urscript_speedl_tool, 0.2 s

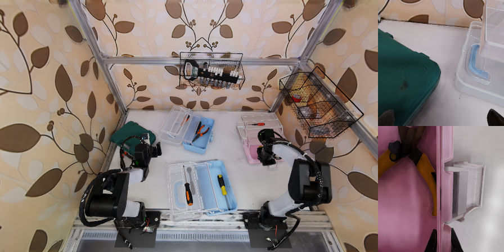R 434 830 422, 25 96 14, 9 12 -99, 7. L -227 786 506, 2 41 91, 100 -9 2, 93. Camera 882, 0 77 64, 100 0 0

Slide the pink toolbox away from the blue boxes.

speedl(in_tool([-0.017, -0.008, 0.005, -0.05, 0.01, -0.02]), a=5) # right
rq_move(255) # right
speedl(in_tool([0.000, 0.000, 0.000, 0.00, 0.00, 0.00]), a=5) # left
rq_move(0) # left
